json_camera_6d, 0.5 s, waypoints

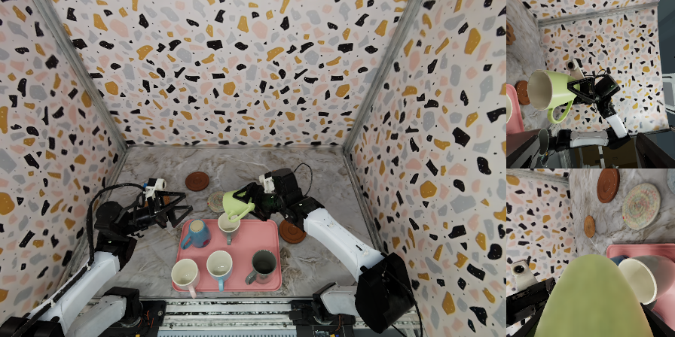R -34 112 779, -82 7 56, 47 64 61, 81. L -203 103 695, 92 -33 21, 1 -52 -85, 91. Camera 886, 2 -65 -76
{"right": {"position": [-0.034, 0.112, 0.779], "rotation": [0.319, -0.765, 0.560, 0.467, 0.641, 0.609], "gripper": 0.081}, "left": {"position": [-0.203, 0.103, 0.695], "rotation": [-0.387, -0.789, 0.477, 0.009, -0.521, -0.853], "gripper": 0.091}}

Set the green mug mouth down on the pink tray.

{"right": {"position": [-0.008, 0.131, 0.777], "rotation": [0.120, -0.914, 0.388, 0.792, 0.324, 0.518], "gripper": 0.040}, "left": {"position": [-0.204, 0.124, 0.721], "rotation": [-0.384, -0.710, 0.591, 0.022, -0.647, -0.763], "gripper": 0.092}}
